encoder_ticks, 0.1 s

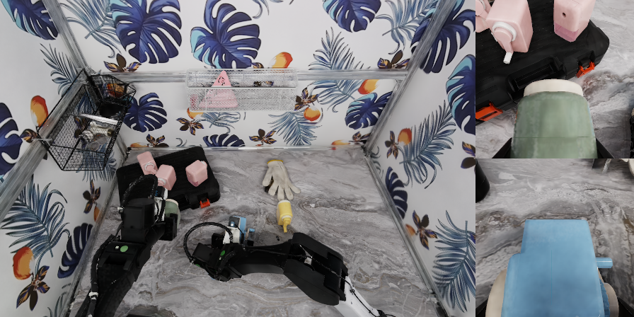R joints 68 130 87 -33 55 73, 301 56 29, 81 -20 -56, -23 -97 2, 92. L joints -8 54 41 -28 0 0, 298 266 181, 75 -10 -66, -12 -99 0, 56. Camera -96 56 872, 67 -1 -74, -2 -100 0
2819,3530,3034,1672,2679,2880,92,1956,2658,2520,1728,2053,2046,56

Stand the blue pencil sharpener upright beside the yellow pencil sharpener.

2807,3537,3026,1707,2689,2858,92,1956,2658,2520,1728,2053,2046,15
